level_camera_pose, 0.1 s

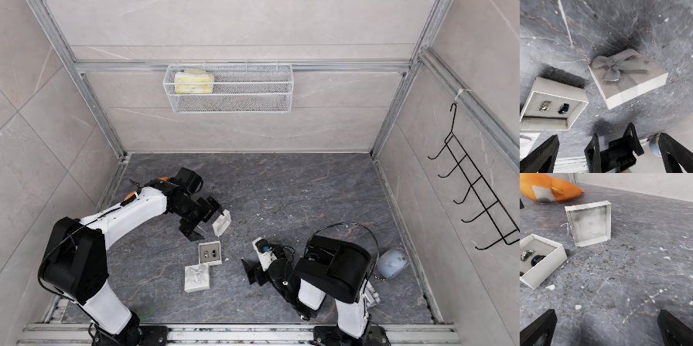R -15 839 371, -55 36 75, 81 1 59, 94. L -159 767 439, 44 89 8, 63 -37 68, 94. Camera 880, 0 76 65, 100 0 0
R496710343445536575581501559094 L460692360544589508563463568094

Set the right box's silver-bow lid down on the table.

R497711342447538576582500558095 L460694364543589487559483579094
